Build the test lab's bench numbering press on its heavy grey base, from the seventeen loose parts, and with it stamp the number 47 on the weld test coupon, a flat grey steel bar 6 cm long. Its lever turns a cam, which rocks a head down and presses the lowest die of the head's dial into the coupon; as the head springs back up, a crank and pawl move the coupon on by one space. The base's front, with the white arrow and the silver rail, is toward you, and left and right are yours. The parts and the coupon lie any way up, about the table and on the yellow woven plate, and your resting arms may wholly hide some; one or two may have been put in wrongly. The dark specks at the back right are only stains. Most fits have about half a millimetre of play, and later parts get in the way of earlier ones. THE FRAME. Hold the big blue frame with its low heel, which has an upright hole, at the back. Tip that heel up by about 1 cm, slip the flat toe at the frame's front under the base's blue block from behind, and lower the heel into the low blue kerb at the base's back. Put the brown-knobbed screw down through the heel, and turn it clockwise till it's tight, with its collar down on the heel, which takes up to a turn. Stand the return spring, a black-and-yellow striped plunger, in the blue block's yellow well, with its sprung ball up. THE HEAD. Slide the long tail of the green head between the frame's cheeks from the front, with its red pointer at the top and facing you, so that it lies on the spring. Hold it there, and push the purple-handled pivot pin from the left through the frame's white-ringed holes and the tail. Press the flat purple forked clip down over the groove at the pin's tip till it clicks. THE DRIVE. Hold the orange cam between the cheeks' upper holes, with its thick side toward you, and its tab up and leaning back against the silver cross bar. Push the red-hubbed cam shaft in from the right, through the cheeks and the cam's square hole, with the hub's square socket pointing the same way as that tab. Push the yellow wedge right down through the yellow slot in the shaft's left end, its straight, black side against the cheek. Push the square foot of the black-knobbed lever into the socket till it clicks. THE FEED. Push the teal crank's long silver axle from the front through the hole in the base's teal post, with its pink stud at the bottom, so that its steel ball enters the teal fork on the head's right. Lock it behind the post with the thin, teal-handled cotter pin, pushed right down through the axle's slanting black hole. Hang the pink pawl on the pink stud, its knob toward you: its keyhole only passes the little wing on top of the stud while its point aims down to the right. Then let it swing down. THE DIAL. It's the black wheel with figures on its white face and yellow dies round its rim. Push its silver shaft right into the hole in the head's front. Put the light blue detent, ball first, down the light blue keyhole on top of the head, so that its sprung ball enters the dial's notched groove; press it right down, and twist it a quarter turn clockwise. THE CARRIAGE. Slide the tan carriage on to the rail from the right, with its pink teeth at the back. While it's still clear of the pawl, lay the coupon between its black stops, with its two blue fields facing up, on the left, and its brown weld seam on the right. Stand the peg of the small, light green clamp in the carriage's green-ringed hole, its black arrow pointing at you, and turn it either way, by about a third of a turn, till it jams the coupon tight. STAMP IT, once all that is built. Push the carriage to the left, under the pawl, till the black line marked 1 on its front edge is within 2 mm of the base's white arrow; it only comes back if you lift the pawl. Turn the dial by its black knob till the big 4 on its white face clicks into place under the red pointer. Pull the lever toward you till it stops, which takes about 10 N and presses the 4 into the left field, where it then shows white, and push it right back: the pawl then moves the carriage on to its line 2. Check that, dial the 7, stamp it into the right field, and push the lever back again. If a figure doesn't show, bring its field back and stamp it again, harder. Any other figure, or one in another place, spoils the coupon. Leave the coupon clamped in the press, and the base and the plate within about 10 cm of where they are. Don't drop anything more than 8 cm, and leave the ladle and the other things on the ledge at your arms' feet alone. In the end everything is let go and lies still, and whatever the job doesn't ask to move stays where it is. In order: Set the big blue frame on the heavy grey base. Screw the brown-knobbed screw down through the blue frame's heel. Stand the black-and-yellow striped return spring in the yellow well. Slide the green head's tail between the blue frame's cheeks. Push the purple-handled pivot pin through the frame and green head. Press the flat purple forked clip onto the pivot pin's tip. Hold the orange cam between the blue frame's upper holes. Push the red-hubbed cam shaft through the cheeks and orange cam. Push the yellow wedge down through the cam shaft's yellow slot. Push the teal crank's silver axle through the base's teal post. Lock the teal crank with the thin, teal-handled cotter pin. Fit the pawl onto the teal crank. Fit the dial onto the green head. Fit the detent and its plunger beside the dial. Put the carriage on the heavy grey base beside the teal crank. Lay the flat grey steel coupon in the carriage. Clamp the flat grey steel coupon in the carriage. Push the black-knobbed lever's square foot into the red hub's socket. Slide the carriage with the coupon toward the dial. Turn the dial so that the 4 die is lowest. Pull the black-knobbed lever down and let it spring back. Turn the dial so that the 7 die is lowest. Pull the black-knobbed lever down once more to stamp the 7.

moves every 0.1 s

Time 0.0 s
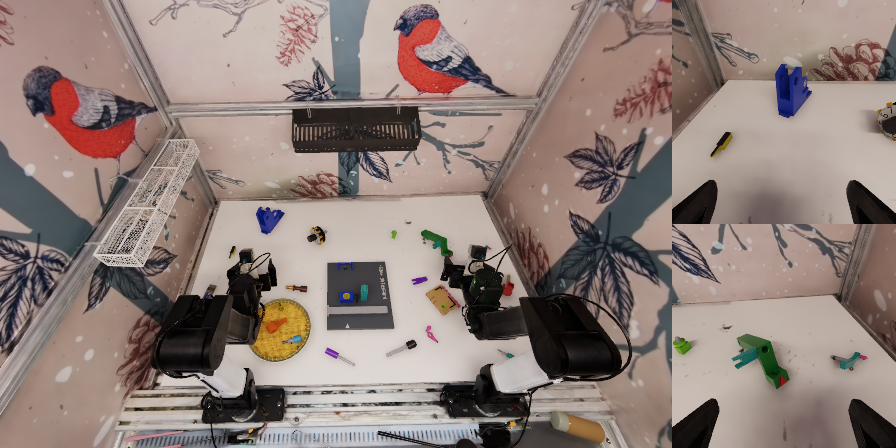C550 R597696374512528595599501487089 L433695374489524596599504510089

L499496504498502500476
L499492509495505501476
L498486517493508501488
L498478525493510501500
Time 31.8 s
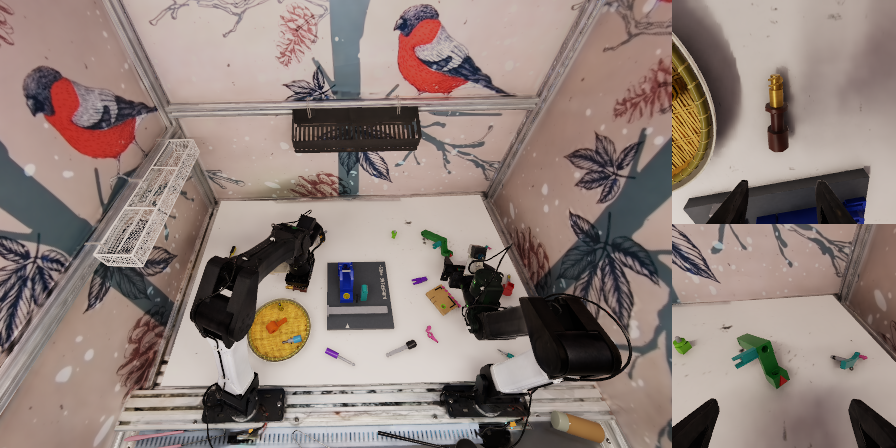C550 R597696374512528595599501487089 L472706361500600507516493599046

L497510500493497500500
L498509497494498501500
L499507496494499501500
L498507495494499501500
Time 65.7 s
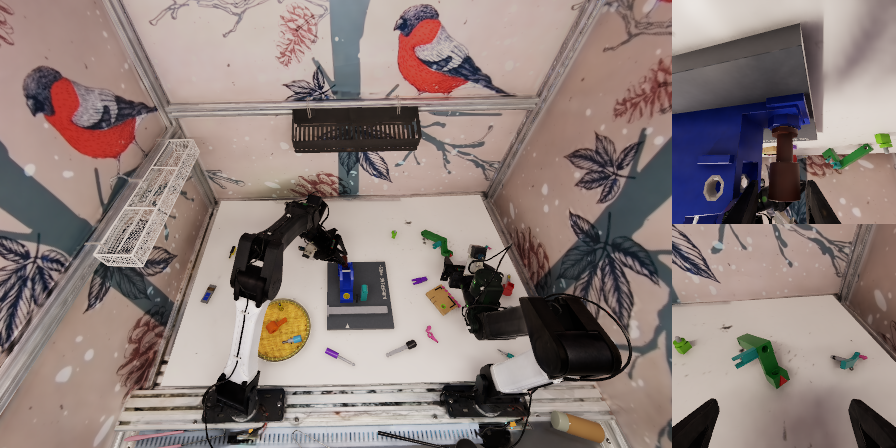C550 R597696374512528595599501487089 L504702379565575485524499597032

L488475504503499506500
L494472500504498514500
L500471498506497521500
L502470497507496525500
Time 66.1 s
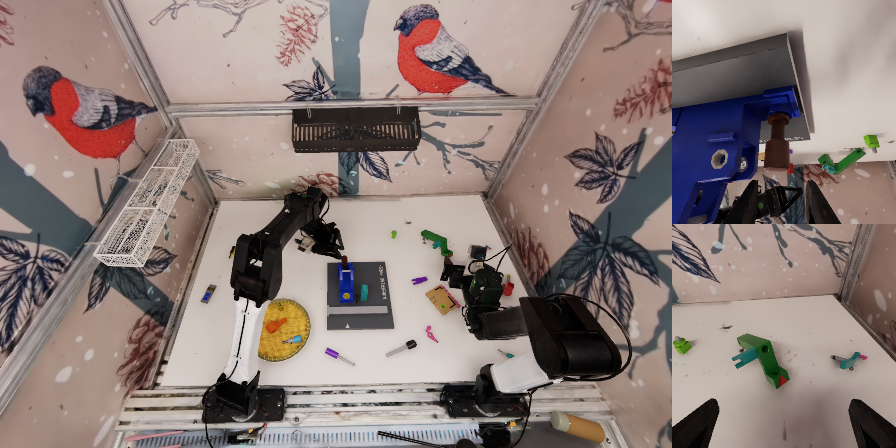C550 R597696374512528595599501487089 L503697381555583488523499597032

L502473495507495527500
L497477497507493528500
L494487498506492529500
L492497498505492530500
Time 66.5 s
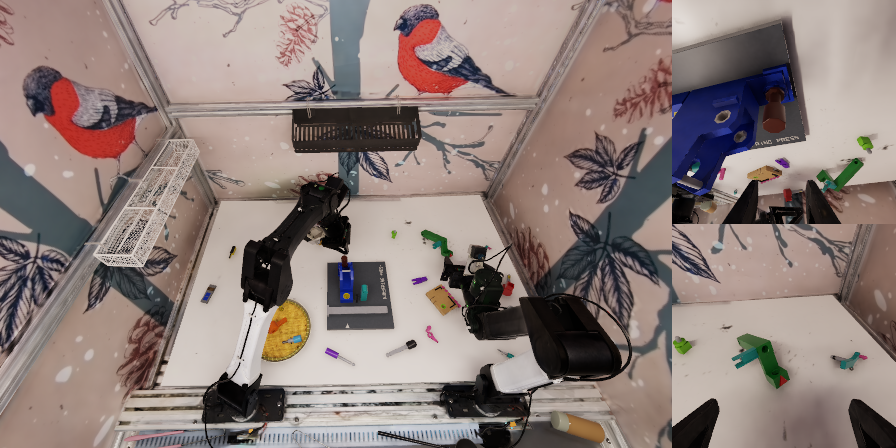C550 R597696374512528595599501487089 L506690380537593497522495598032

L491513497504492531500
L489522496503492530500
L488519497502493524500
L487513501503494517500
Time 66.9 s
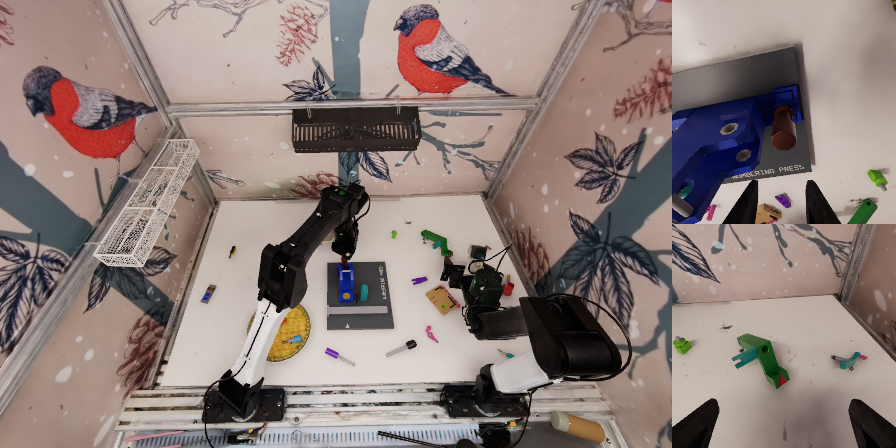C550 R597696374512528595599501487089 L508694378512599500519498598032

L489508504503495511500
L490507504502496508500
L492510502501498506500
L493512502501498506500
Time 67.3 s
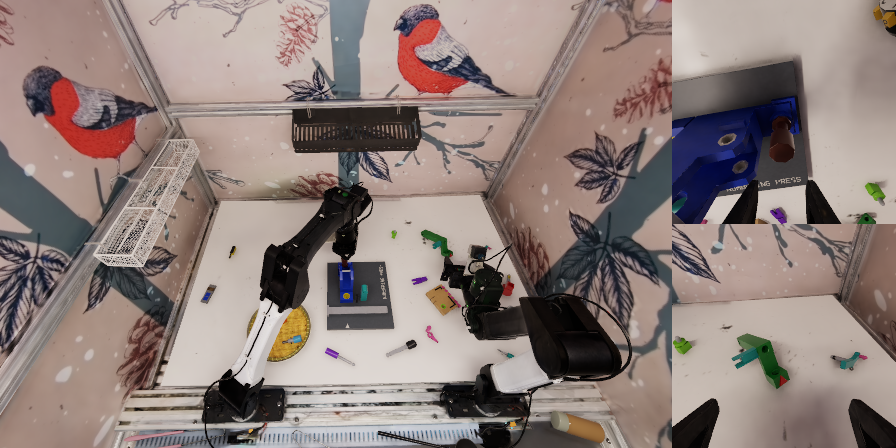C550 R597696374512528595599501487089 L506696379505600502516497599032

L494513501501499505500
L496509503502499504500
L497506503502499503500
L498501504502499502500
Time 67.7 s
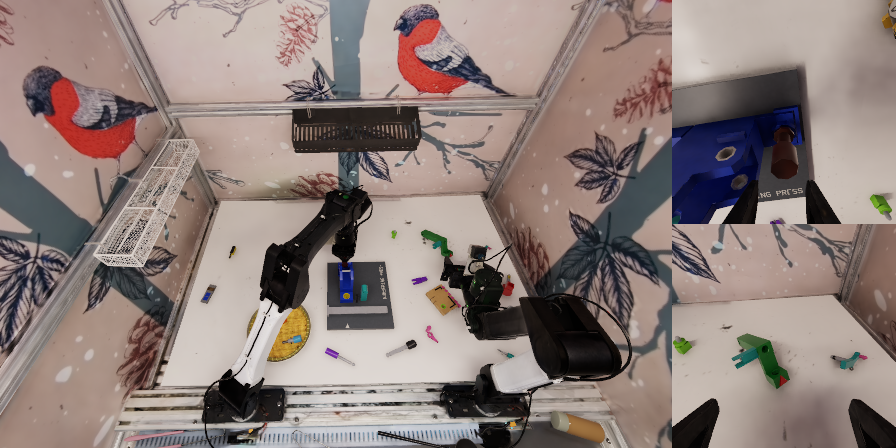C550 R597696374512528595599501487089 L505699379503600502515498599032

L498501503
L497501502
L498501502
L498501502
L499501502
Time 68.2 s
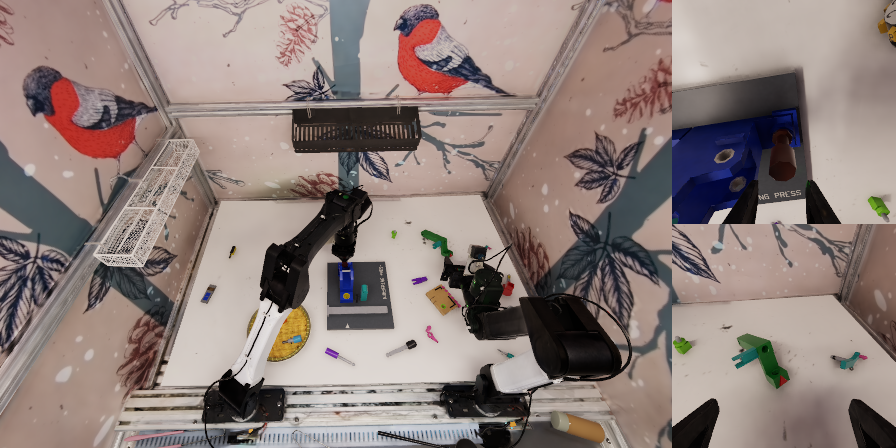C550 R597696374512528595599501487089 L505699379502600503514497599032

hold
hold
hold
hold
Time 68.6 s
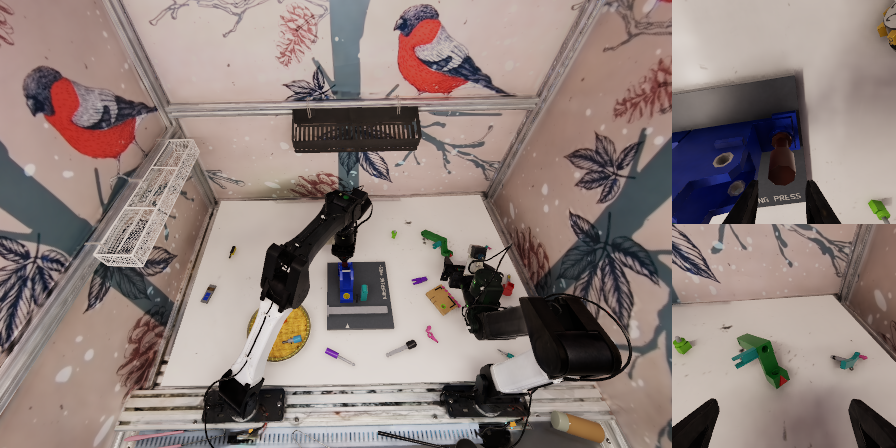C550 R597696374512528595599501487089 L504700379501600503514497599032

hold
hold
hold
hold
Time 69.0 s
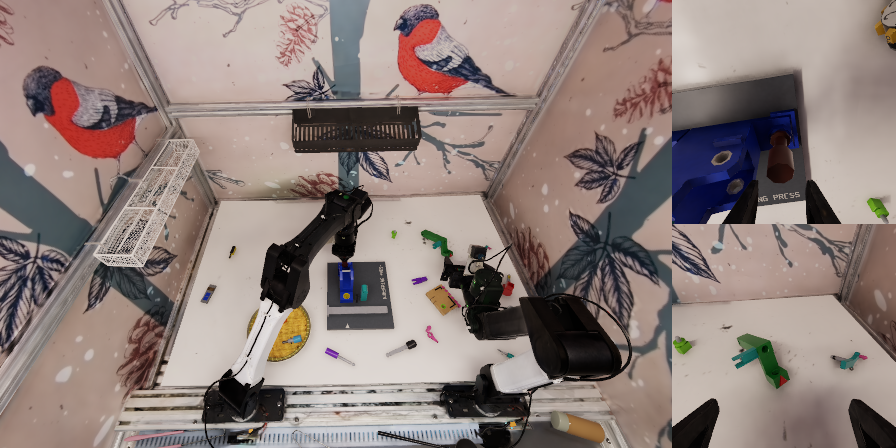C550 R597696374512528595599501487089 L505699380501600503514496599032

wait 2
L500504499
L500507499498500501500
L500510499497501502500
L499513498497501503500
L498509496497501502500
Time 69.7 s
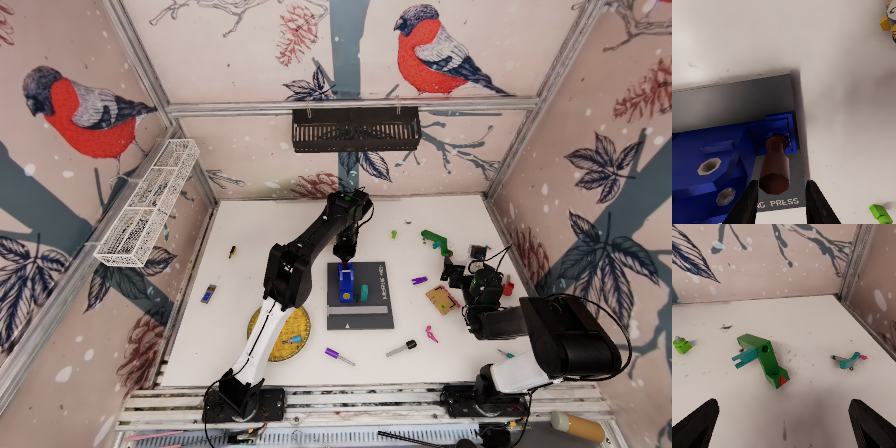C550 R597696374512528595599501487089 L505702381500600502515498599032

L497507495498501502500
L497507496
L497507496
L498508497
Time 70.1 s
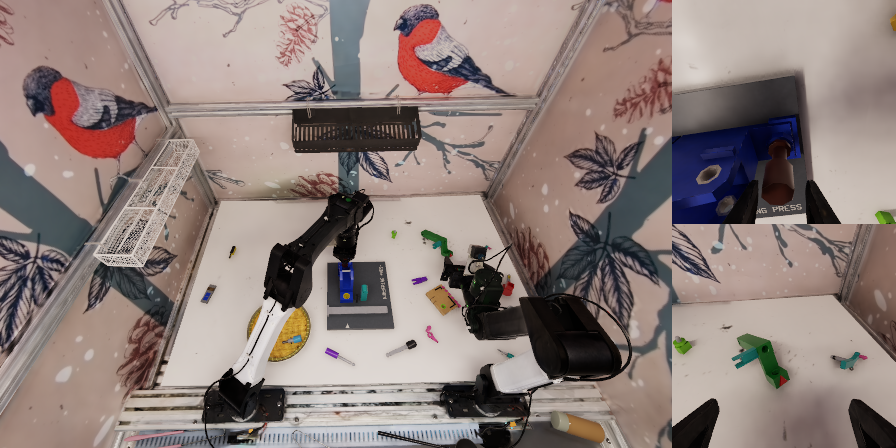C550 R597696374512528595599501487089 L505704380499600501515499599032

L498509497
L498508498
L498503499
hold
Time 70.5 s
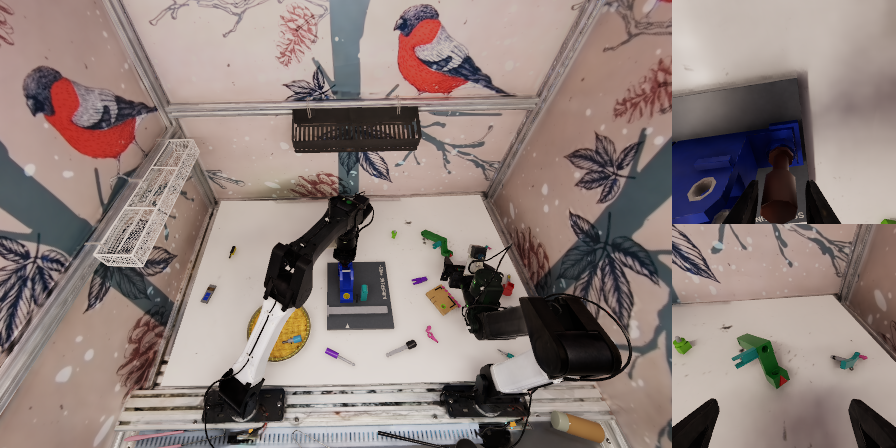C550 R597696374512528595599501487089 L505706380499600501515499599032

L498500498
L497500498
L497500498
L498497498
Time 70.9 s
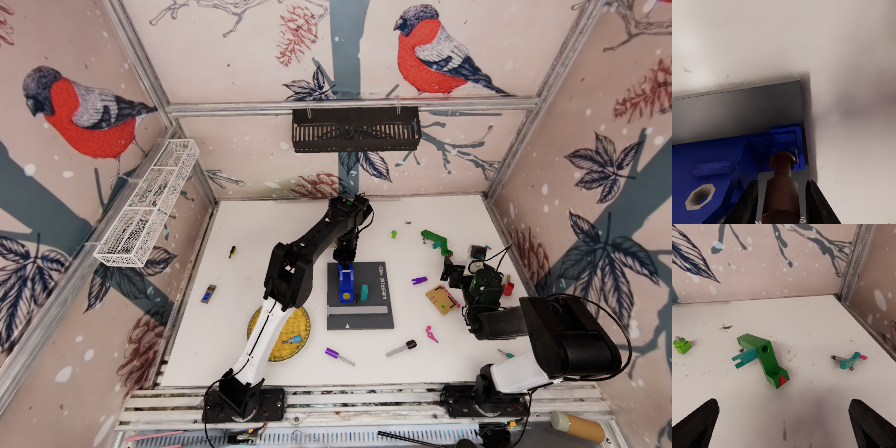C550 R597696374512528595599501487089 L505707379498600500515500599032

L499496499
L499495500
L500493501
L501493501
